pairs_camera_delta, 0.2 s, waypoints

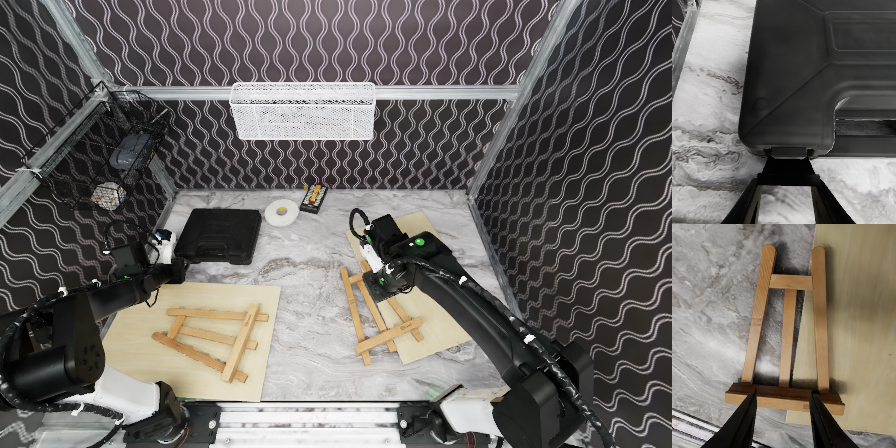R 105 155 696, -11 43 90, 91 -33 27, 39. L -463 119 857, 1 -13 99, 100 1 -1, 39. Camera 800, 0 -63 -78

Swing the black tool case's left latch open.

R: position x=+0 y=+0 z=+0 grip=+1 | L: position x=+1 y=+13 z=+0 rotation rx=+9.5 ry=+0.3 rz=+0.4 grip=-10
